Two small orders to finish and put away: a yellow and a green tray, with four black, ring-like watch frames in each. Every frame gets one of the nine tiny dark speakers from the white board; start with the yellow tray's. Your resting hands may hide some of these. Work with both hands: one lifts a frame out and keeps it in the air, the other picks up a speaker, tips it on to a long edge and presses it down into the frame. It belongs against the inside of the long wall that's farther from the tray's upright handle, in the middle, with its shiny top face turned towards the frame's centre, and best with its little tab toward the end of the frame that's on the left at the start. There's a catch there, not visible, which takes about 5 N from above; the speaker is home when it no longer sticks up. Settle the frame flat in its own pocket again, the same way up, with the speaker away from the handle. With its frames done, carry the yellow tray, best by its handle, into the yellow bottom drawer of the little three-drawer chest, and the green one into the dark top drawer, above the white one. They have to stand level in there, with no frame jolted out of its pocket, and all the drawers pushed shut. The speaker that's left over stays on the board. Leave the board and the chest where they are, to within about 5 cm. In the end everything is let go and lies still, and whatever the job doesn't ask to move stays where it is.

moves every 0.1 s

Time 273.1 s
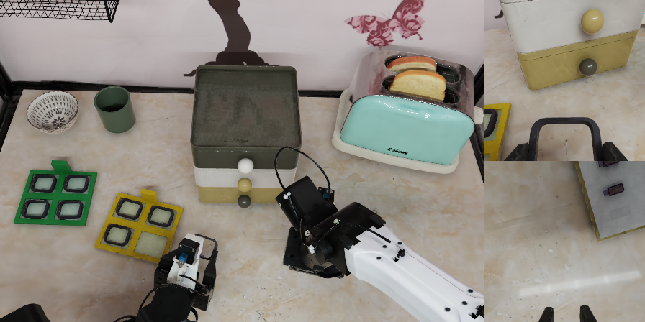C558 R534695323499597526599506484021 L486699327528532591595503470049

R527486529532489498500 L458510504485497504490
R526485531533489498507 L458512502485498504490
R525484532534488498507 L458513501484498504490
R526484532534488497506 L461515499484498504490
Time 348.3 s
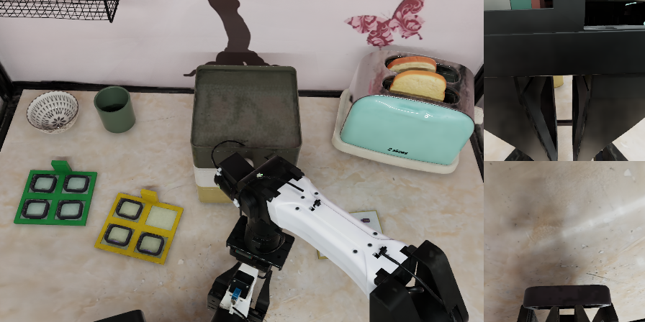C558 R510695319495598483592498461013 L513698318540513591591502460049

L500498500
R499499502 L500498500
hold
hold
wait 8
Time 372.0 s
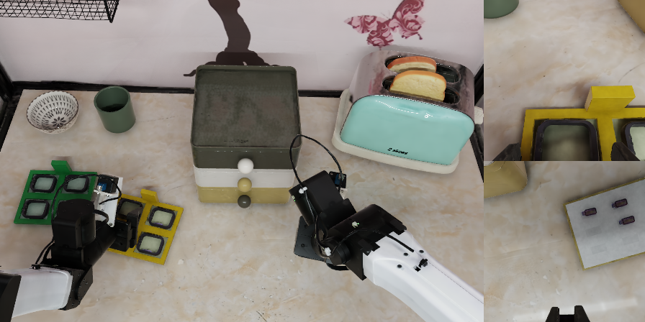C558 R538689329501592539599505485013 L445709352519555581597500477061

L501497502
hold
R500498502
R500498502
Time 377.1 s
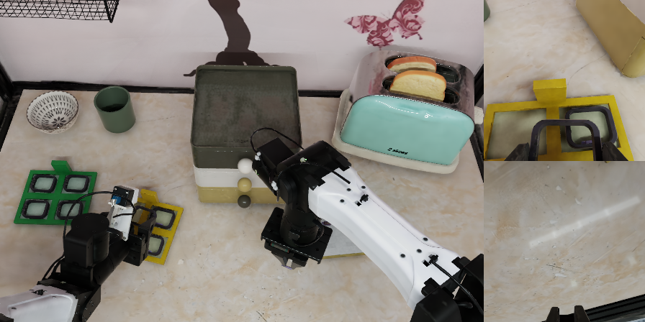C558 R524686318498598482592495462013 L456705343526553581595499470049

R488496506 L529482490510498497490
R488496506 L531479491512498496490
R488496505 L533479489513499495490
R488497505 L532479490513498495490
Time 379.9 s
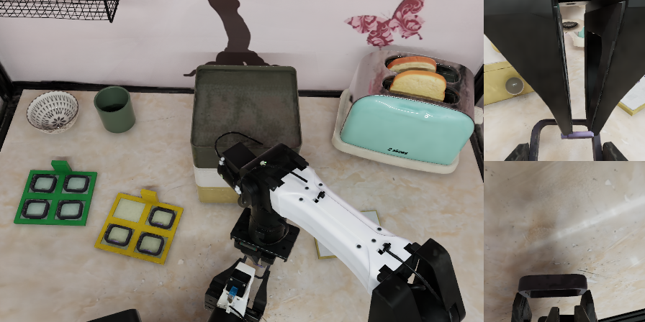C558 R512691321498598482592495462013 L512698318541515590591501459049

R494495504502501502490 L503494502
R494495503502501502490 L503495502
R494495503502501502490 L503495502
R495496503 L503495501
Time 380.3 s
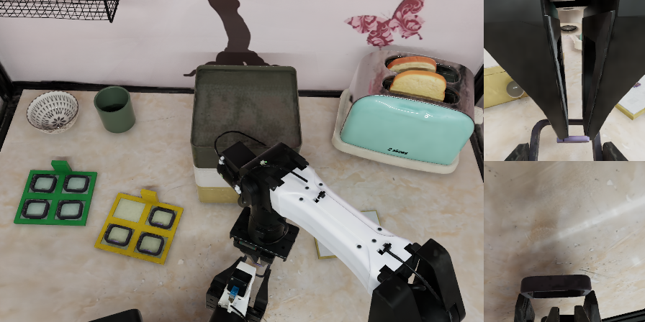C558 R511691321497598483592496461013 L512698319540513591592501460049

R495497503 L502497500
R497498502
R498499501
hold
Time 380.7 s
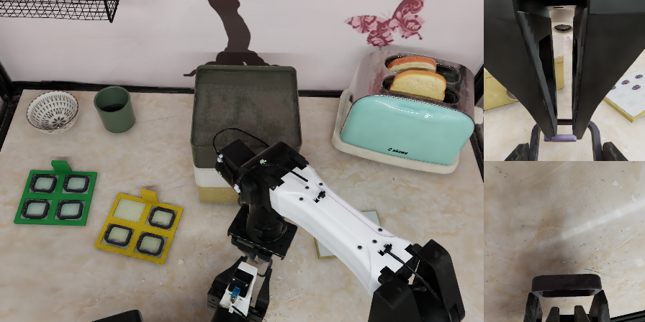C558 R510690322496599484592497461013 L512697319539513591592501460049

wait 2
R500504497
R499506495
R499506494
R501508492
R502508493
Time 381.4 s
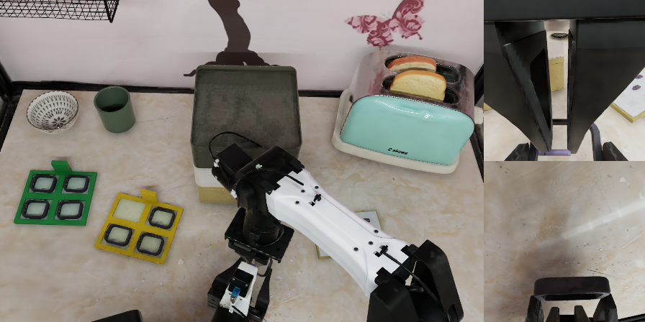C558 R509692321496599484592497461013 L512697319539513591592501460049

R503506494
R503504496
R502504498
R503502498
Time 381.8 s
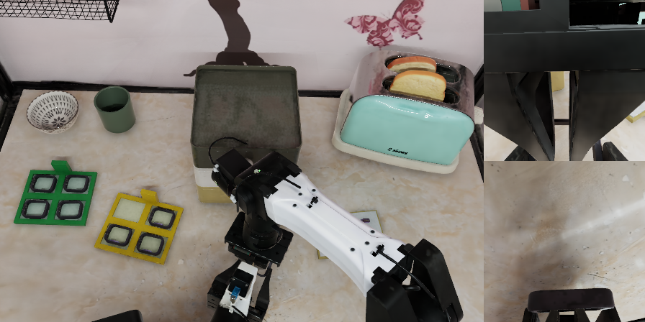C558 R509695320496599483592497461013 L512697319539513591592501460049

R503500498
R504499498
R504499497
R504499497
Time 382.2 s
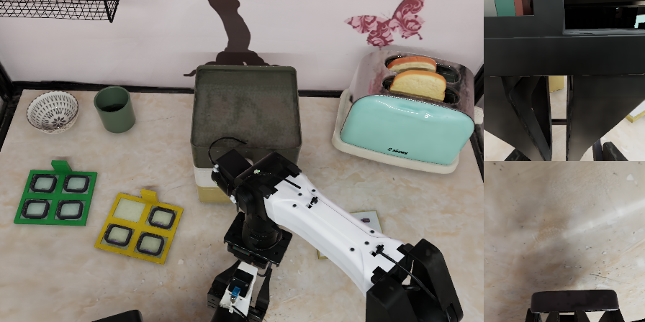C558 R509695320495599484592498461013 L512697319539513591592501460049

R504499497
R505498497
R505498497
R504497498 L500498501
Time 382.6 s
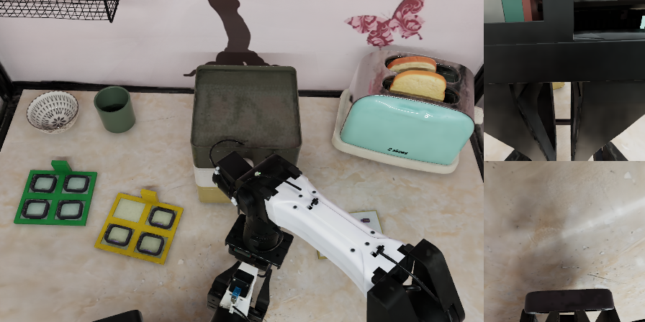C558 R509696319496598483592497461013 L512698319539513591592502460049

R502497500
R501496501
R501496501
R501497501
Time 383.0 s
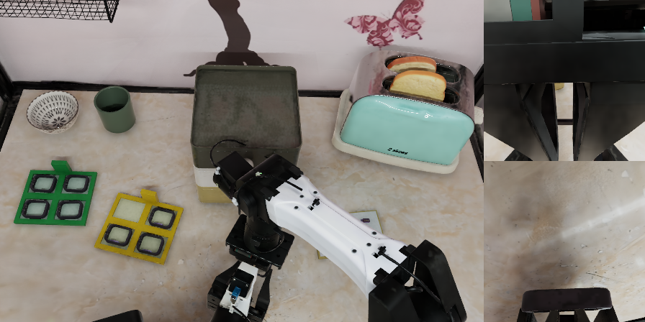C558 R510695319496598483592497461013 L513697319539513591592501460049

R501498501
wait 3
R499499502
R500499503
R499498503
R499499502
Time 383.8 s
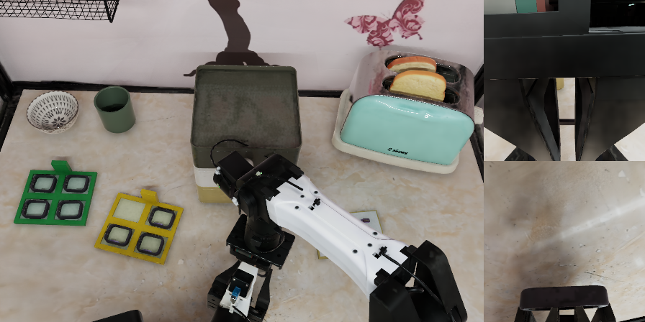C558 R510694319496598483592497461013 L513697319539513591592501460049

R498499502
hold
hold
hold
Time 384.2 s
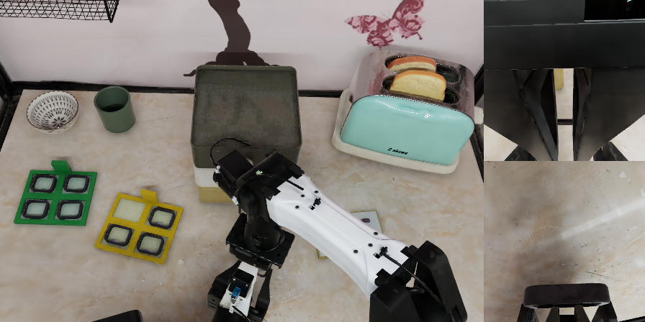C558 R510694319496599484592497461013 L513697319539513591592501460049

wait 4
R500502500
R500502500
R500502500
R500502500
R500502500
R500502499
R500502499
R501502499
R501502500
R501502500
R500502499
R500502499
R500502499
R501502500
R501502500
hold
hold
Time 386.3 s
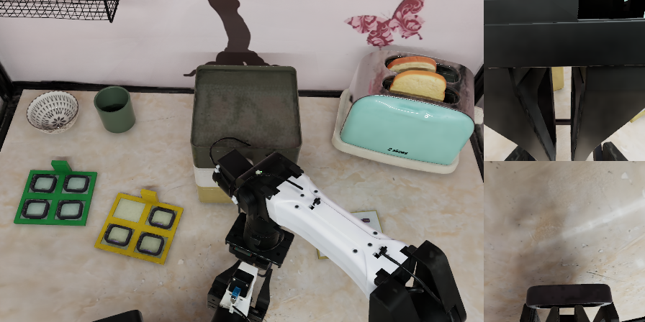C558 R509694320496599484592498461013 L513697319539513591592501460049

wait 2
R500501500
R501502500
R501503500
R501503500
R501504500
R501504501
R501504502
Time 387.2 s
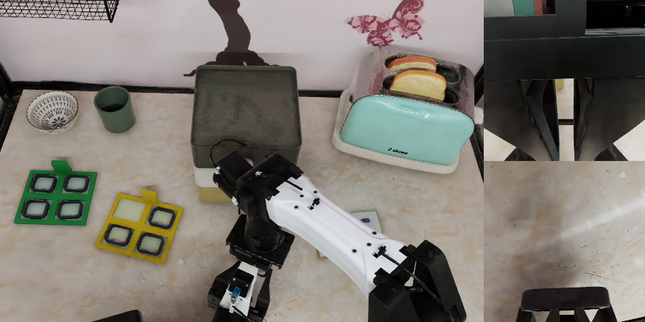C558 R510695319496598483592497462013 L513697319539513591592501460049

R500504502
R500504503
R501504503
R501505503
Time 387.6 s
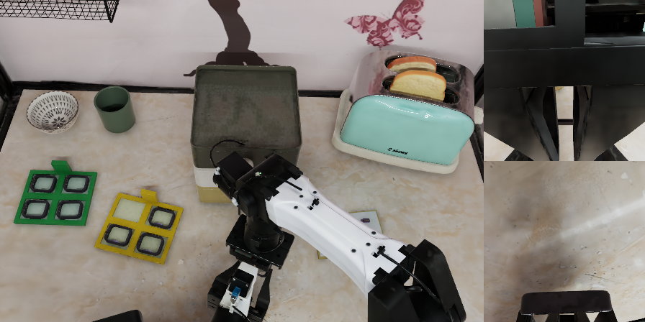C558 R510695319496598483592497462013 L513697319539513591592501460049

R501505504
R501505504
R501505505
R502506505
R502507506
R503509507
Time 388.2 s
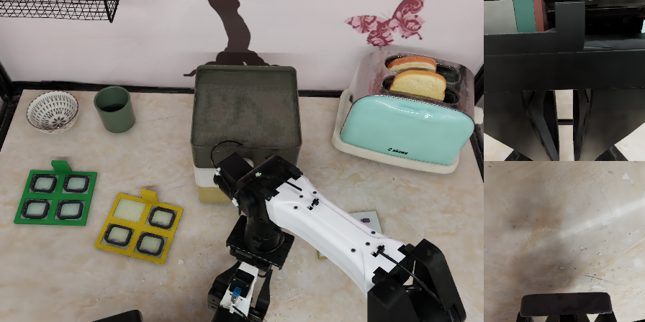C558 R510696319496598483593497462013 L513697319539513591592502460049

R503512507
R503511507
R504513509 L500496500
R504514510 L500492500
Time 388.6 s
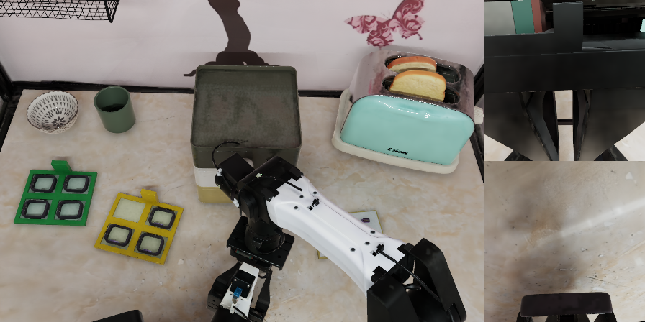C558 R510697319495598482593498462013 L513698318539515591591503460049

R505515510 L499492500
R505516511502501498490 L499489499501500497490
R506517512503502498490 L499486499502500496490
R507518513503502498490 L499484499502500495490
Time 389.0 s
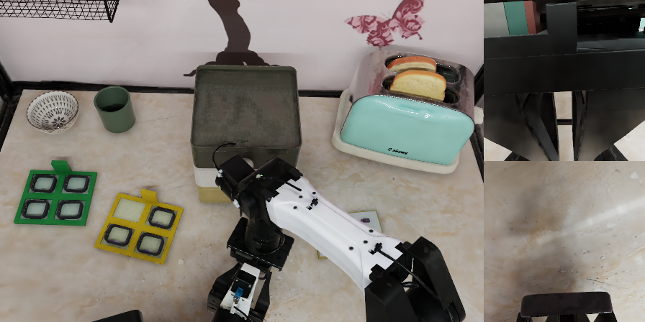C558 R510698319494598481593498463013 L512700318539517590591505459049

R507519514503502497490 L499481500502500494490
R508520516503502497490 L499478500503499493490
R509520517504501497490 L499476500503499493490
R510520517504501497490 L499472500504499492490
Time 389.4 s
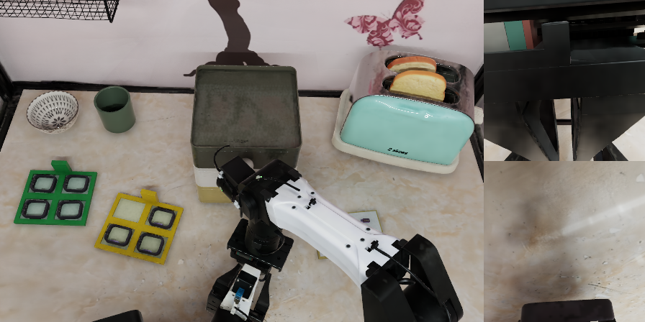C558 R510700319494598480593498462013 L512701318540519590591506459049

R500500500500500500490 L500500500500500500490
R500500500
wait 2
R500503503 L500497500
R501506504 L500495500
R501507505 L500494499
R501510506501500501490 L500493499
R501513507 L500491499
R502514507 L500490499
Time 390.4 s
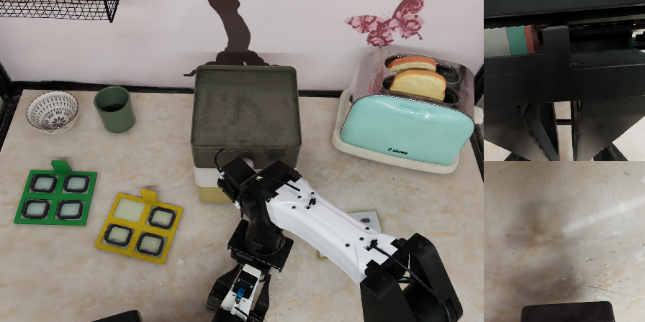C558 R509701319493598479593499463013 L512702318539520590591507459049

R502515508 L500487498
R503516510 L500484498502500497490
R504516510 L500482498502500496490
R505518511 L501479498502500495490
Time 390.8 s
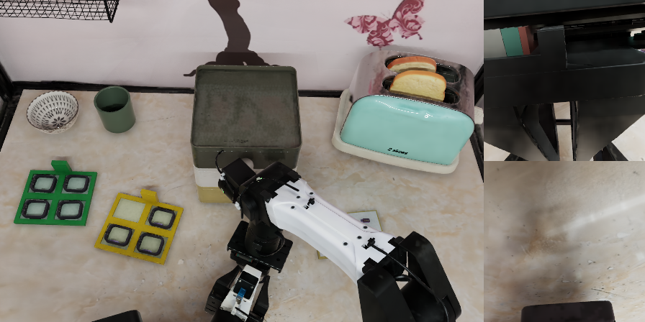C558 R509703319491597478593500463013 L512703318539522589591509459049

R506519512 L501476498503500494490
R506520513503501499490 L501475498503500493490
R508522514503501498490 L501472498504500492490
R509523515503501497490 L502469498504500491490
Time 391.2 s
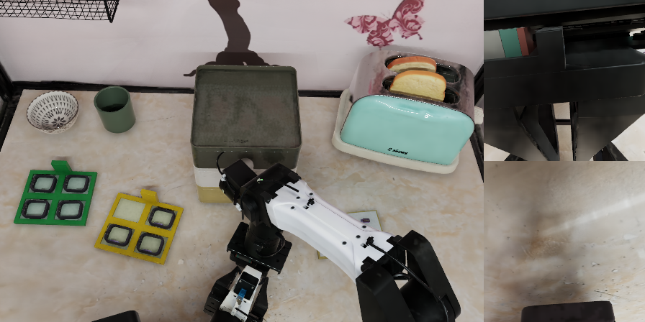C558 R508704319489597476593501463013 L511705317538524589590511458049

R509523516504501497490 L503467498504500491490
R511524518505501496490 L503464499505500490490
R512526519505501496490 L504462499506499489490
R512526520506501495490 L504460499506499488490
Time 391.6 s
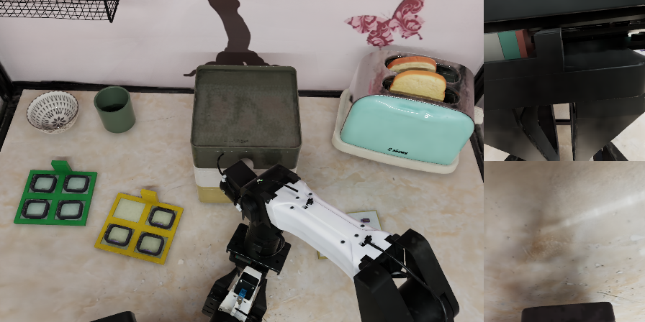C558 R508705318488596474593502464013 L510705317538527589590512458049

R513526520506501495490 L505460499506499487490
R500500500500500500490 L500500500500500500490
R500500500 L500500500
L501498500
R500501502 L501498500
R500504503 L501496499
R500506504 L501494499
R500508505 L500494499
R500511506501500501490 L500492499
R500513506 L500491499
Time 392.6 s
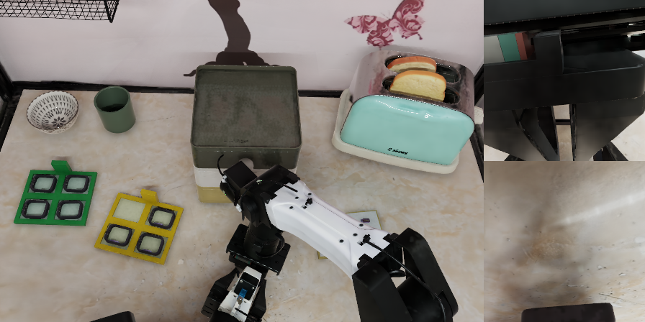C558 R507706318487596474593503464013 L510706317538528588590513458049

R500515507 L501489499
R501516508 L501487498
R501518509502500501490 L501484498502500497490
R502517509 L502481499502500496490
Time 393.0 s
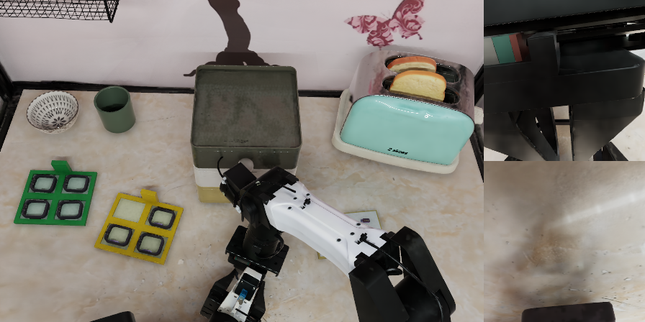C558 R507707318486595473593504464013 L510708316537530588589515458049

R504519510 L502478499503500495490
R504520511 L503475499503500494490
R505521512503500499490 L504474499503500493490
R506523513504500499490 L504471499504500492490
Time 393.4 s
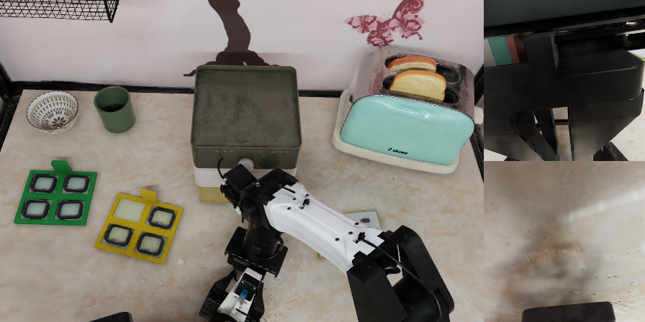C558 R506708318484594471593505464013 L509709316536533588589517457049

R507524514504500499490 L505468499504500491490
R507524516505500498490 L505466499505500490490
R508525517505500498490 L506463499506500489490
R509528518506501497490 L507461500506500488490
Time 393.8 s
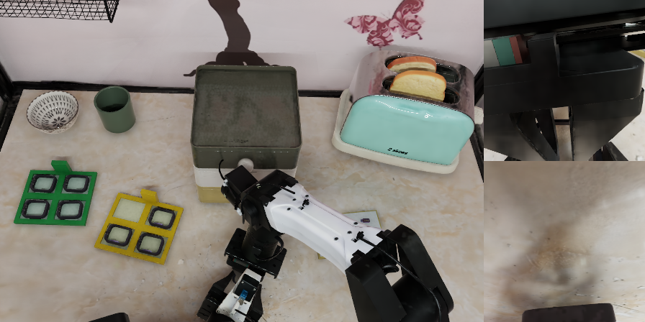C558 R505709317481593470593508465013 L508710316535535587588518457049

R510529519506501496490 L508460500506500488490
R511527520507501496490 L508459500507500487490
R500500500500500500490 L500500500500500500490
R500500500 L500500500
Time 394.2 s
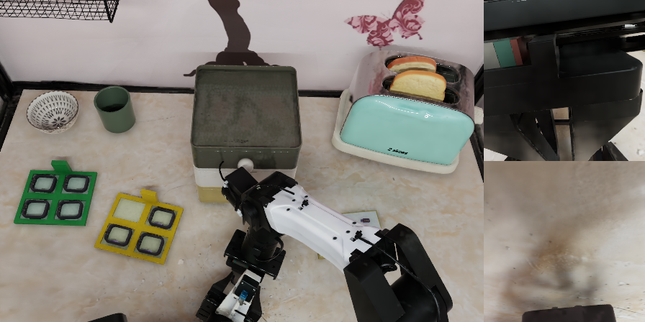C558 R505710317480593469593508464013 L508710315535536586588519456049

L501498500
R500501502 L501498500
R500501502501500500514 L501498500
R500501502501500500506 L501498500
R500500502501500500507 L501498500
R498498502 L501498500
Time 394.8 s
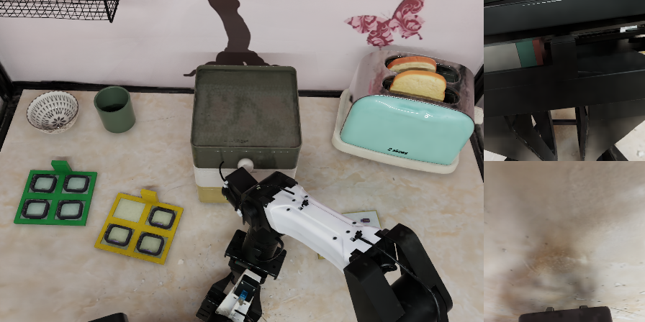C558 R505710317481593469593507465020 L508710315535536587588519457049

R500493503 L500500499
R502488504 L500503499
R504480506 L500506499
R506473507 L499508498
